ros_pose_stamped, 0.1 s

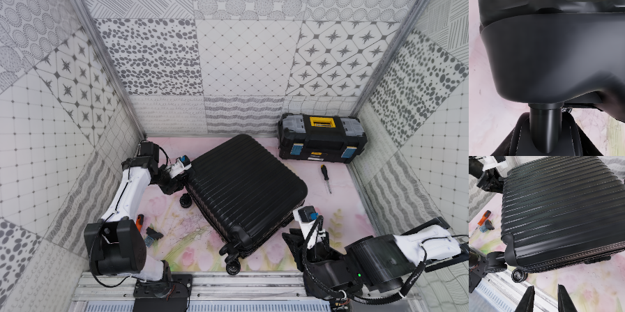R 83 -101 299, 65 46 -60, 46 -87 -16, 22. L 335 279 160, 31 -32 -90, -78 -62 -5, 45. Camera -106 62 887, 62 -1 -78, -1 -100 1
right_pose: {position: {x: 0.0834, y: -0.1012, z: 0.2991}, orientation: {x: -0.876, y: -0.181, z: -0.410, w: 0.178}}
right_gripper: {position: 0.0217}
left_pose: {position: {x: 0.3346, y: 0.2792, z: 0.1597}, orientation: {x: 0.875, y: -0.427, z: 0.213, w: 0.078}}
left_gripper: {position: 0.0448}

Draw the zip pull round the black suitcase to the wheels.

right_pose: {position: {x: 0.0855, y: -0.1032, z: 0.3007}, orientation: {x: -0.875, y: -0.179, z: -0.417, w: 0.171}}
right_gripper: {position: 0.0206}
left_pose: {position: {x: 0.3135, y: 0.3018, z: 0.1598}, orientation: {x: 0.924, y: -0.321, z: 0.199, w: 0.058}}
left_gripper: {position: 0.0000}
